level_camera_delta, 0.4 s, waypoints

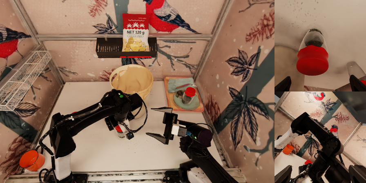R 63 477 268, -96 -29 3, 21 -60 77, 93. L -92 671 369, -17 97 16, -84 -6 -54, 93. Camera 841, 1 74 67, 100 -1 0

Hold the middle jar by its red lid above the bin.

R500500499500499500501 L510498506504500497501
